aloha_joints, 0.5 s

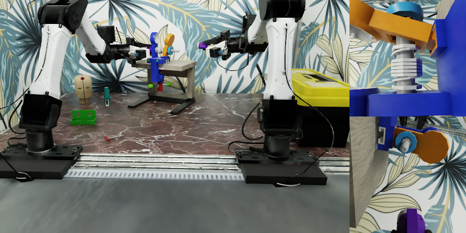R joints 1 105 68 30 -63 -108, 471 -150 261, 44 89 -6, -14 13 98, 24. L joints -10 119 76 46 49 90, 520 78 240, 50 -87 2, 3 -1 -100, 26. Camera -658 -73 354, 95 4 -32, 4 -100 0
[-0.180, 2.081, 1.322, 0.808, 0.857, 1.569, 0.27, 0.015, 1.828, 1.180, 0.525, -1.093, -1.877, 0.25]

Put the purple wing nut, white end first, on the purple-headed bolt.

[-0.190, 2.073, 1.335, 0.756, 0.864, 1.572, 0.16, 0.114, 1.826, 1.088, 0.763, -1.049, -1.898, 0.00]
